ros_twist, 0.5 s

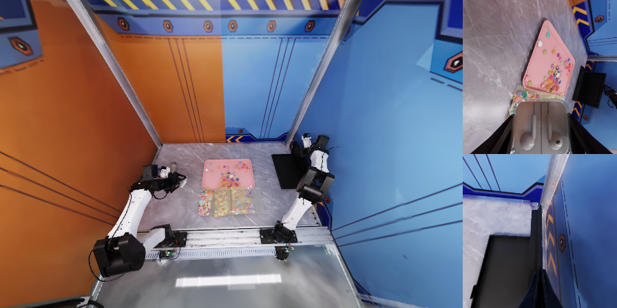R 490 -557 188, 74 -9 -67, 0 -99 14, 2. L 273 241 184, 51 -54 -67, 32 -60 73, 59. Camera -130 -42 892, 65 -2 -76, -3 -100 0

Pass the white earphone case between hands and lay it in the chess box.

right_twist: {linear: {x: -0.004, y: 0.003, z: 0.014}, angular: {x: 0.03, y: 0.02, z: -0.01}}
right_gripper: {position: 0.050}
left_twist: {linear: {x: 0.043, y: -0.139, z: 0.014}, angular: {x: -0.37, y: 0.51, z: -0.16}}
left_gripper: {position: 0.052}
